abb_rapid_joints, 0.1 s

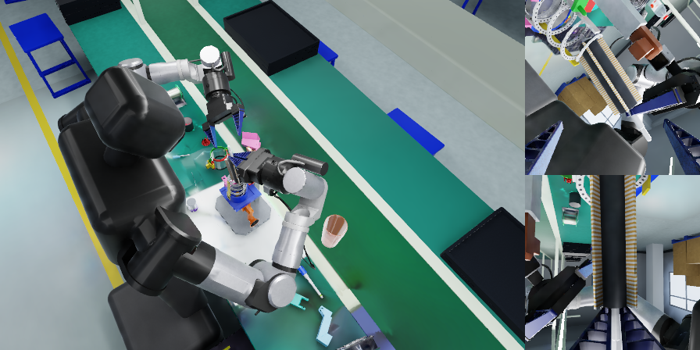R joints -42 -38 15 -106 -110 84 33, 283 19 373, -26 86 -45, -95 -31 -4, 10. L joints -42 59 -27 -83 137 89 39, 311 101 355, -30 -90 -32, 64 -44 63, 102. Camera 26 -536 1228, 29 45 -84, 83 -55 0
T_ROB_R: MoveAbsJ [-41.6,-37.7,15.4,-105.9,-109.5,83.8,32.9], vmax, fine, tool0;
T_ROB_R: g_MoveTo 9.8;
T_ROB_L: MoveAbsJ [-41.8,58.5,-26.6,-83.0,137.3,89.4,38.6], vmax, fine, tool0;
T_ROB_L: g_MoveTo 102.3;

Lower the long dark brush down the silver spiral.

T_ROB_R: MoveAbsJ [-41.2,-37.6,15.7,-105.6,-109.2,83.7,32.5], vmax, fine, tool0;
T_ROB_R: g_MoveTo 0.0;
T_ROB_L: g_MoveTo 103.1;
